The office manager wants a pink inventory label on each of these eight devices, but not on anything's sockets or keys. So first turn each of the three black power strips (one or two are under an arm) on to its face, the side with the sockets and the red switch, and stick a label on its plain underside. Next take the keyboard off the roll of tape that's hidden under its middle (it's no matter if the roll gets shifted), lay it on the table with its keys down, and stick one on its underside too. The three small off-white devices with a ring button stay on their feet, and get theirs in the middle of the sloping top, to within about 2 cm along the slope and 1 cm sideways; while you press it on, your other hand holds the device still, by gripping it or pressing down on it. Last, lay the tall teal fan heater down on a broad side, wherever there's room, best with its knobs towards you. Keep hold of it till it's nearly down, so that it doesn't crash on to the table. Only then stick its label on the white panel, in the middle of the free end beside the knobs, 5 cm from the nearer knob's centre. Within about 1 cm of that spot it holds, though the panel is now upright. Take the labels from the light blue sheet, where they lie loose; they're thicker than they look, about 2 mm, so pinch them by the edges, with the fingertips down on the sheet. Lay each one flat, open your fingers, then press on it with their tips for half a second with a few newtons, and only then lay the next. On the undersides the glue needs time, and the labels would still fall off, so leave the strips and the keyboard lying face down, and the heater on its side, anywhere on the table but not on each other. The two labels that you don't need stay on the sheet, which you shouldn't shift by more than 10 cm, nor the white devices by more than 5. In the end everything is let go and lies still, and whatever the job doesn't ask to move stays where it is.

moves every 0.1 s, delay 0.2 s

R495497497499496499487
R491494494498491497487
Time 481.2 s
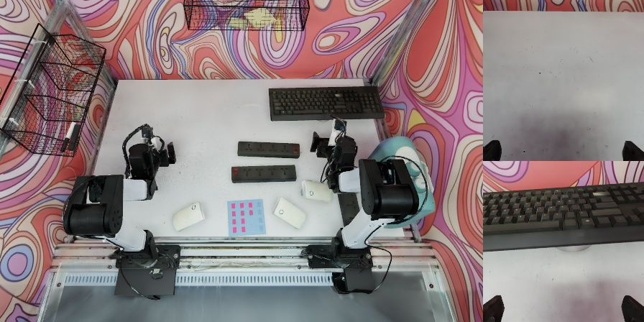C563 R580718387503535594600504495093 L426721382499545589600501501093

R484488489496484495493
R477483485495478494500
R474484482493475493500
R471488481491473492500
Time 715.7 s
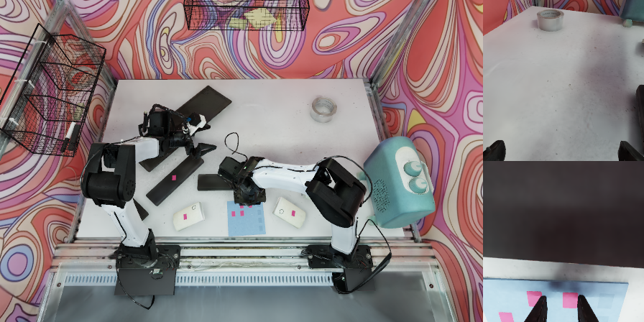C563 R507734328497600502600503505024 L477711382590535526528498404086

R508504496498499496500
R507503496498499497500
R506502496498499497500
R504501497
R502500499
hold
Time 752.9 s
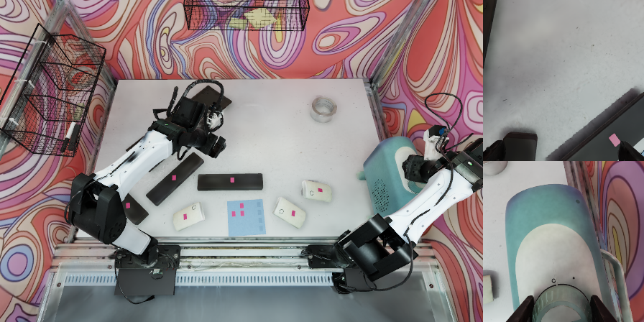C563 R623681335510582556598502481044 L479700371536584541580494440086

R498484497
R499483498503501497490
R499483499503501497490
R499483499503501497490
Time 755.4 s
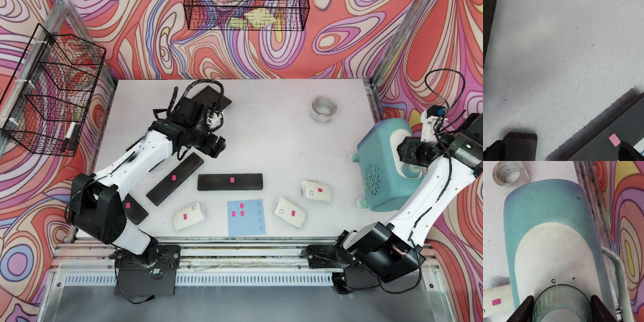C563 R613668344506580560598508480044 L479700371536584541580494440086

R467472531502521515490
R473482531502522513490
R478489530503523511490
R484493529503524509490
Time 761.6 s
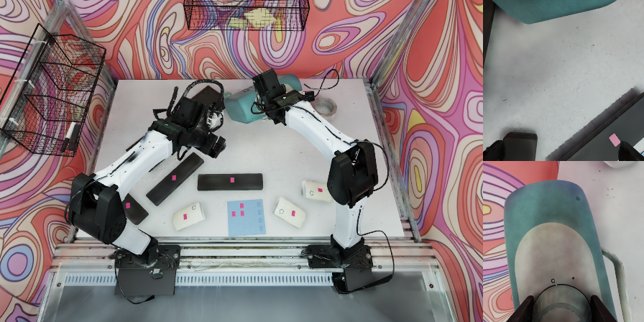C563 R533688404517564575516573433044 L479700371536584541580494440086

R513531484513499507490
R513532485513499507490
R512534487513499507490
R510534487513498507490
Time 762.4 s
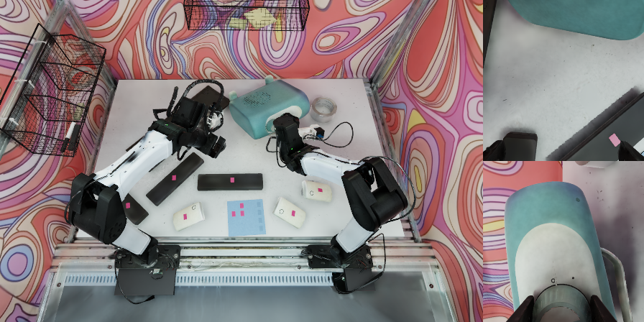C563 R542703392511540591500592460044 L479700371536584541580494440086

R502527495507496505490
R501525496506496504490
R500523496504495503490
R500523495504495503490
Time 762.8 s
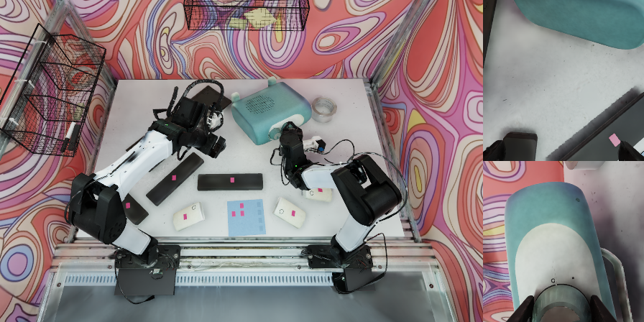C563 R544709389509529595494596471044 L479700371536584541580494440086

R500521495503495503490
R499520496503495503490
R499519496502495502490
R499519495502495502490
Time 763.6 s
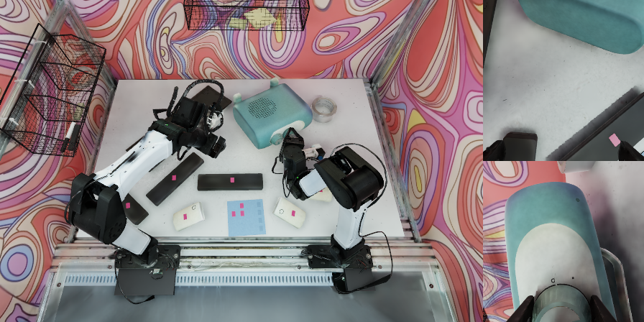C563 R546715387508520598488597481044 L479700371536584541580494440086

R497512497498494500490
R497511497498494500490
R497511497498494500490
R496511497498495499490
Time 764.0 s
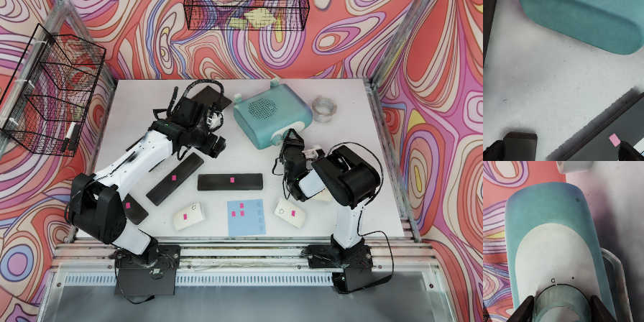C563 R546716387508519598487598482044 L479700371536584541580494440086

R495509497498495499490
R494508497497496499490
R494508498497496499490
R494507498497496499490
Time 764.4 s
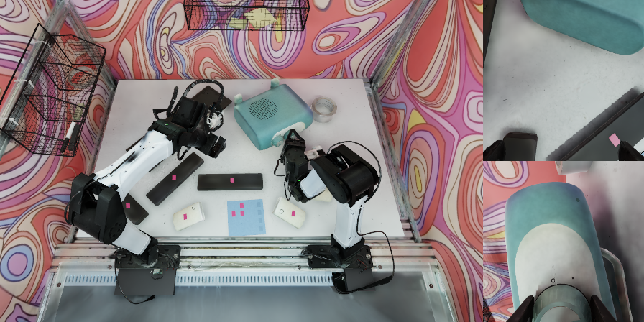C563 R547717387507518598486598483044 L479700371536584541580494440086

R494507498497497499490
R494507498497497499490
R495507498497497499490
R497507498497498499490
R497507498497498499490
R497507499497498499490
R497507499497498499490
R497506499497498499490
R497506499497498499490
R497506499497498499490
R497506499497498499490
R497506499498498499490
R497505499
R497505499
R497504499
R497502499498498499536 L499499501
R497499499498498499536
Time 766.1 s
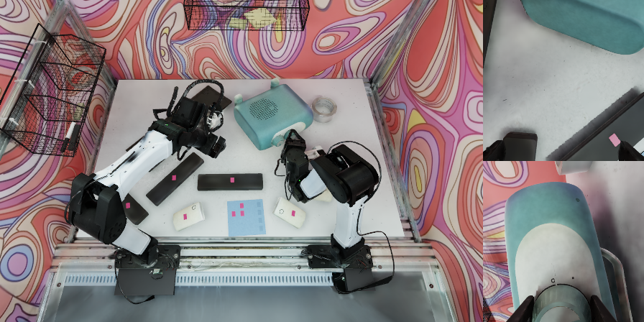C563 R547717387507518598486598483044 L479700371536584541580494440086

R499497499499499499530 L498499501
R506484502505504501500 L496499502
R508482503507506501500 L495499502500498500500
R509481503507506500500 L494499503
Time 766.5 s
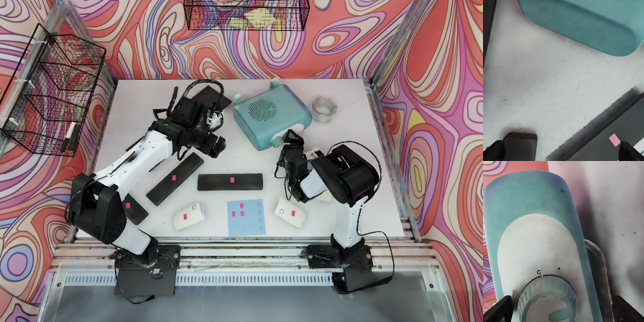C563 R544722386500526597489596474078 L479700371536584541580494440086

R509480504508507500500 L495498503
R509480504508507500500 L494498503
R509480504508507500500 L494498503500498500500
R509481503508506500500 L494498502
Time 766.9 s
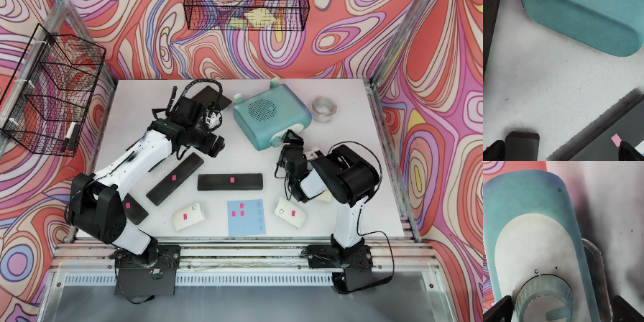C563 R544722386499527596489596473078 L478700372536584541581494441086

R508481503507506501500 L494498502
R508483503506506501500 L494497502
R510488493504505501500 L494497502500498500500
R511492484502503500500 L495497502
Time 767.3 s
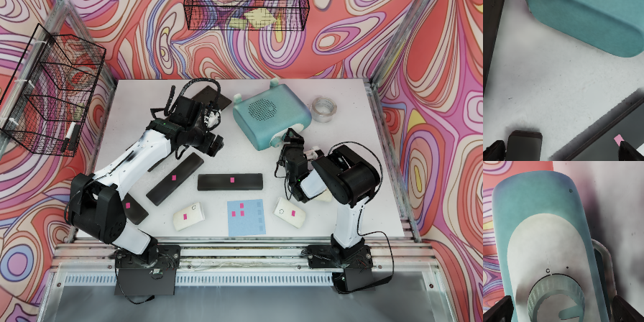C563 R544719386501523597489597477078 L477700372535584542581494442086

R509485476499498498500 L495497502
R506474476498494496500 L494496503
R498465488497490494500 L494496503500498500500
R490470499493487491500 L494496502
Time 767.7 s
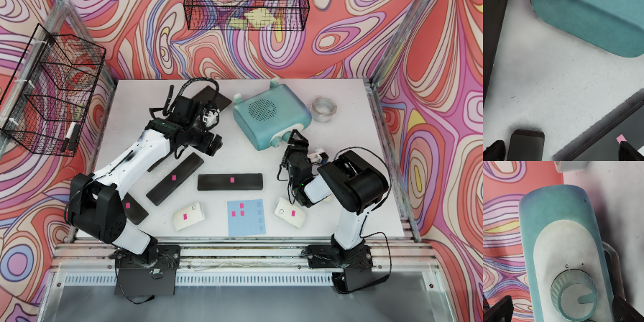C563 R547713381503519598488598481078 L476700373535584542582494443086

R489493503489488490500 L496496502
R486498509487487488460 L496495502
R486497511486486487460 L496495503
R486491512488486489466 L496495503501499500500
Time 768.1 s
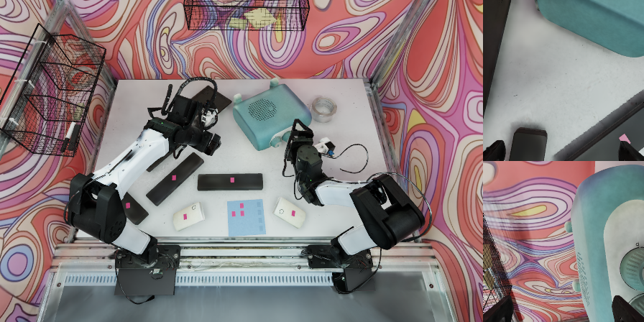C563 R545697380494515599493599484068 L475700373534584542583494444086

R482482509488484488486 L496494503
R479482504486481486493 L496494503501499500500
R483494501486484488500 L496494503
R484504488485484486500 L495494503
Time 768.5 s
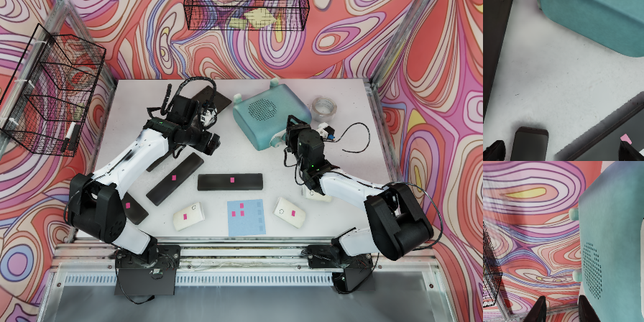C563 R541688384484522596505598478026 L474700373534584542583494445086

R484518475482483484500 L495494504501498500500
R483524464481483483500 L495493504
R482522458482484484500 L495493504
R484523459484486486500 L495493504
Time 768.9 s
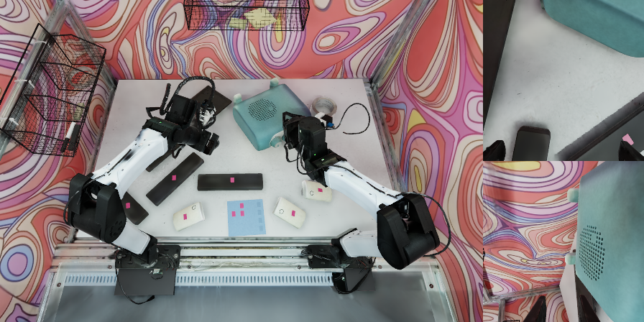C563 R536685382474534590520593470026 L473700374533584542584494446086

R487526459484488486500 L496493504
R488526459484488486500 L496492504
R490523461485489487500 L496492504502499499500
R492521461486490487500 L496492504
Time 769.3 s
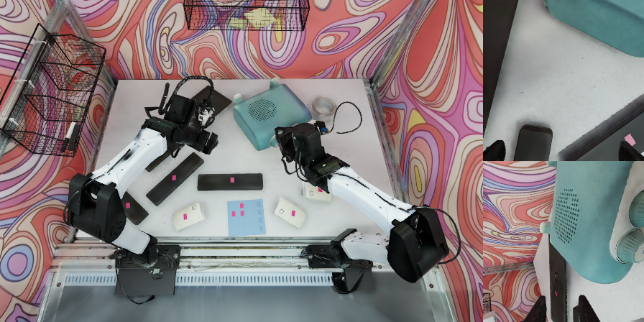C563 R530689369467549581537585463026 L472701374533585542584494446086

R492520460486490486500 L496492504502499500500
R493519462487491487500 L497492504
R494519461487492486500 L496491504502499500500
R495520460487492486500 L496491504
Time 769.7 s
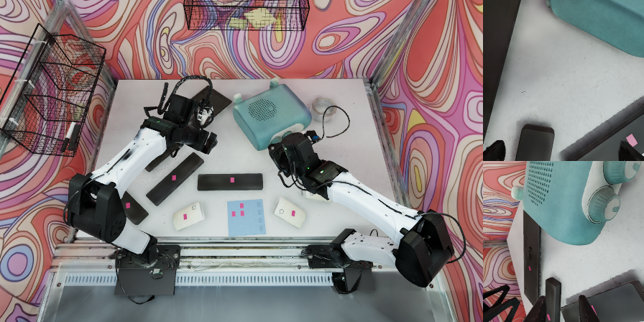C563 R525695357463562569552576460026 L471701374532585542585494447086

R496518462487493486500 L496491504
R497518462487493486500 L496491504502499499500
R498519461487494486500 L496491505
R498520463487494486500 L496491505502498499500
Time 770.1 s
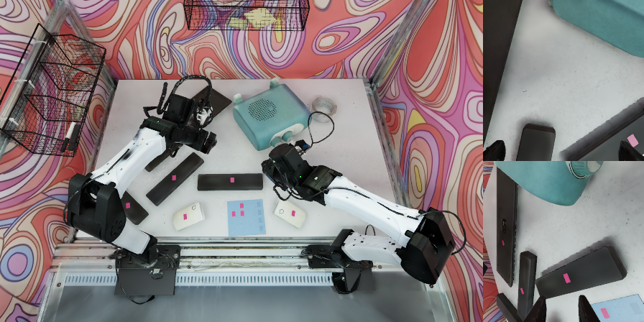C563 R520699345463573558565565461026 L471701375532585542585494448086

R498523462486495484500 L496490505
R498523461486495484500 L496490504
R499521463487495485500 L496490505
R500522462487495484500 L496490505
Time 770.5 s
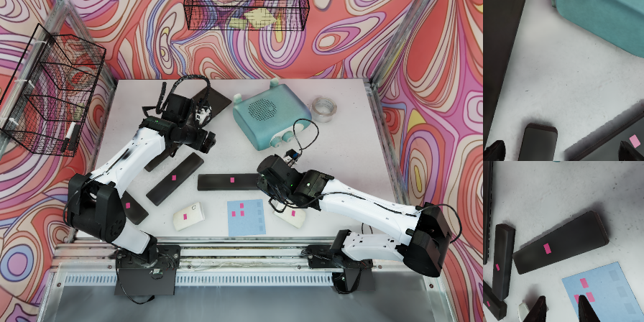C563 R516703333465581547576553463026 L470701375531585543586494449086

R500522461486495483500 L496490504
R499520463487495484500 L497490504502499500500
R498522465486493483500 L496489504
R497525467485491481500 L496489505502498499500
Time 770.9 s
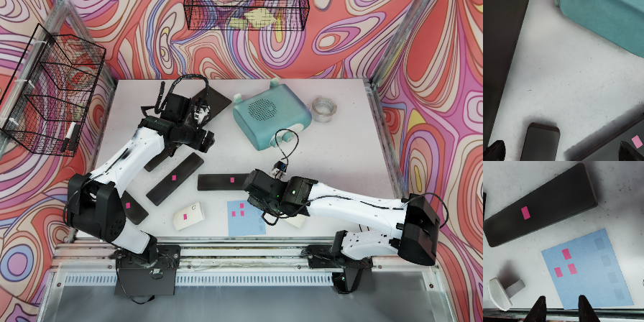C563 R511708321471589535586540468026 L469701375531585543586494449086

R494529480484487480500 L495489505
R493531492484484480500 L495489506
R494530509486482482500 L495489506
R495529520487481483500 L496489505502498500500
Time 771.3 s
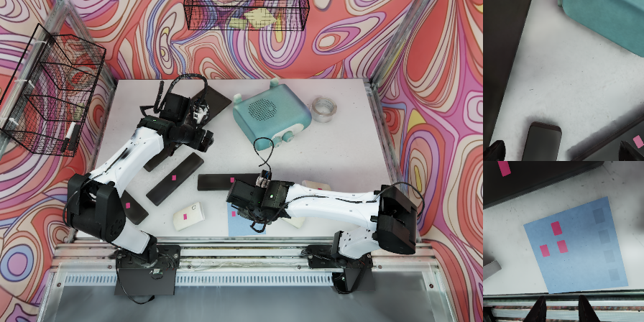C563 R506715314480596522594525476026 L468701376530585543587494450086

R499522517489484486500 L497490505
R501522513490485488500 L497490504
R504522509490486488500 L497491504
R504523509490488488500 L497491504
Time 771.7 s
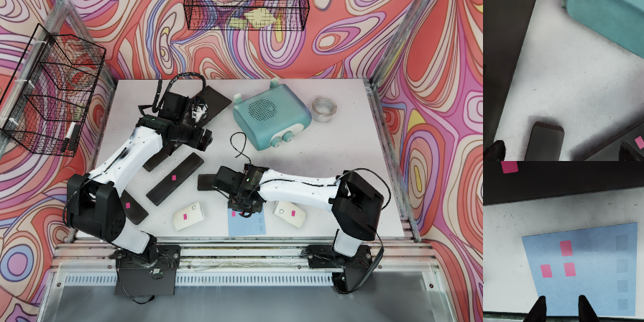C563 R501722321489599512599512490026 L467700376530585544587494451086

R505522508490491489500 L497491504
R508517503492494490500 L497491504
R510515499493496492500 L497491505
R510515496493498493500 L497491505
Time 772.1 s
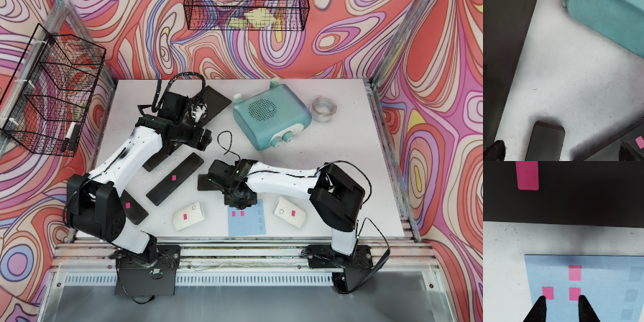C563 R498728326493600507600507503026 L467700376530585544587494451086

R511517496493500493500 L498492504
R510518497493501493500 L498495502
R510518498494502494500 L498496502501499500500
R509518498494502494500 L498496502
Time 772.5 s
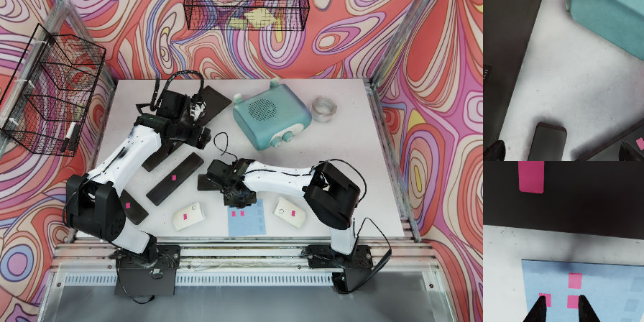C563 R498730326495600505600505508026 L466699377530584545588494452086

R509517498494502494500 L498497502
R511516497494502494500 L499497501
R511514496494502494500 L499498501
R511511496495503495500
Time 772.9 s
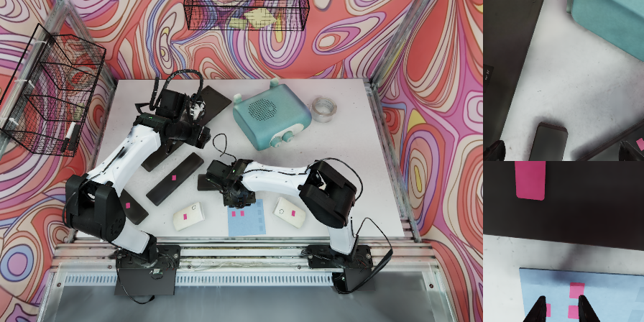C563 R498732327495600505600504509026 L466698378530584545588495453086

R512511495494503494500
R513511495494503494500
R513511495494503494500
R513510495495503494500
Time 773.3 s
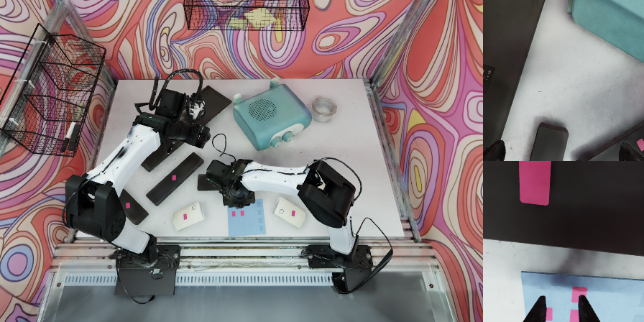C563 R497733327495600505599505509026 L466698378530584545588495453086

R511506494496502495500
R508503495497501496500
R505501497498501498500
R503501499
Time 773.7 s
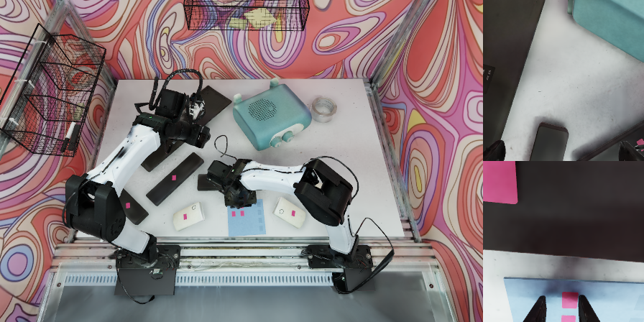C563 R499735327499600501600501507026 L466698378530584545588495453086

hold
hold
hold
hold
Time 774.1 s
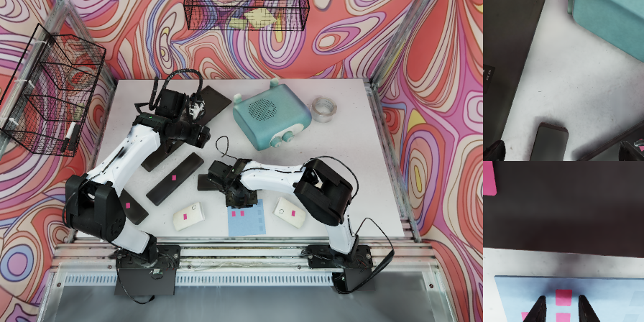C563 R501735326500600499600500507026 L466698378530584545588495453086

R501502500
R502506499
R501507500
R498505502
R498504502
R498504502
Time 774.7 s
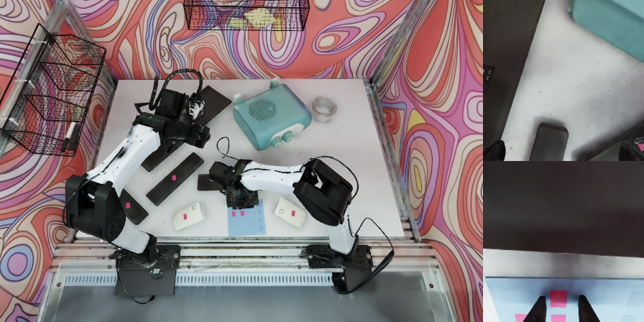C563 R502736325501600499600499506026 L466698378530584545588495453086

R498503502
R498503502
R498502502
R498502502
R498501502501500501490
R498501501501500501490
R500501501501500500495
R501501502
R501501502
R501501502
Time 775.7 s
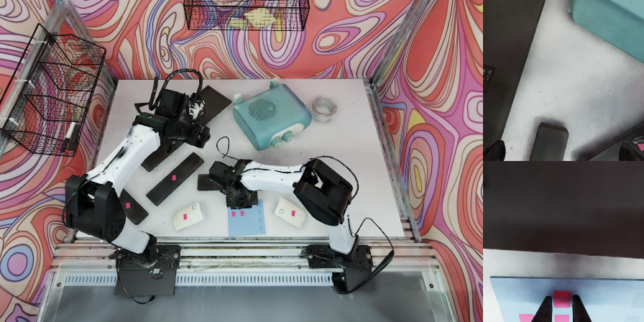C563 R501736325500600499600500506016 L466698378530584545588495453086

R501501501501500499484
R501502501501500499484
R501502501501500499491
R501502501501500500491
R501502501501500500491
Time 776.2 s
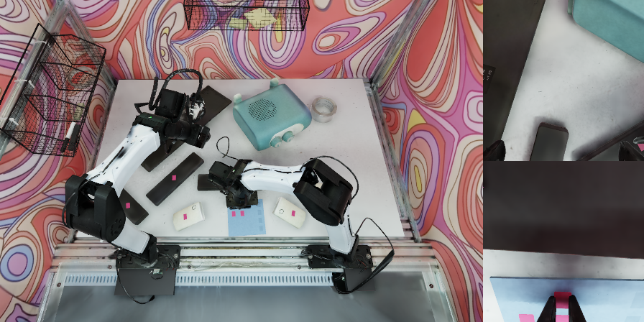C563 R501736325500600499600500506010 L466698378530584545588495453086

hold
R501501501
R501500501
R501499501
R500500500
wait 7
R501491501 L506500502500501500460
R502481501 L512499504500502500460
R510470506503500502491 L519499506500502500460
R518459510505500504491 L523503507499503500460
R516455513506500507491 L523510505498503501463
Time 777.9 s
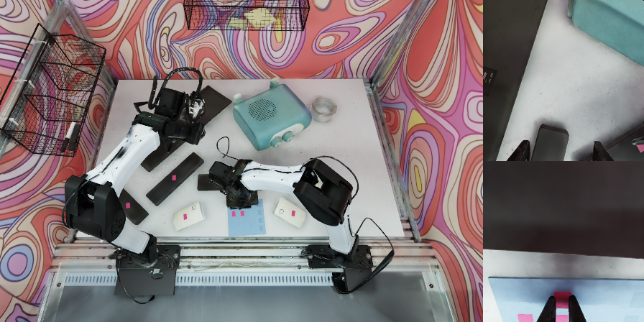C563 R502736325501600499600499506011 L466696379530583547588495453042

R521459517510499508491 L521513505497502501485
R525468519512498509491 L521510506497501501500
R530473522513498509491 L523507509
R526473530517497511491 L524508509498501500500
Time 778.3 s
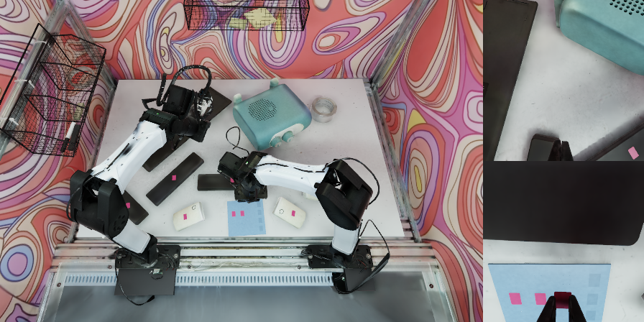C563 R509727329498600505600502503011 L472695380532583547586496449000

R520473536521496513491 L524511507497501501500
R514477534521495513491 L521512506497501501500
R512478537522495513491 L523511506497502501500
R511477540524494513491 L524511506497502501500
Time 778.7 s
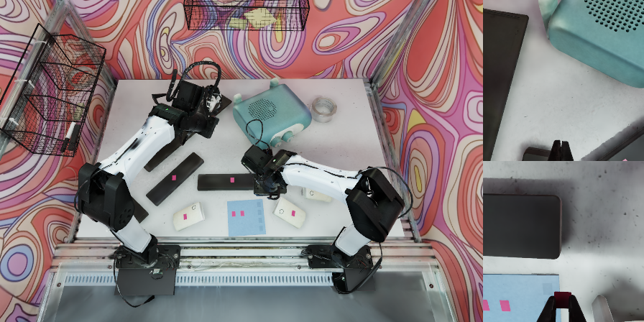C563 R523723335494598517600506502011 L479694383533582547585497447000

R507477538523495512491 L522511506497501501500
R508475540524494512491 L523512505497501501500
R508473543526494513491 L523513505496501502500
R507474538524494512491 L521513505496501502500
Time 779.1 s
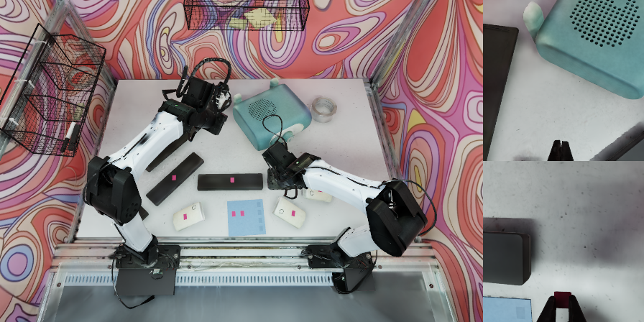C563 R532722343488594532599512504011 L486693385534581547583497444000

R507472540525494513491 L522513505496501502500
R506469543527493514491 L522515504496502502500
R503470539525493513491 L521515504496501502500
R505467541527493513491 L523515504496502502500
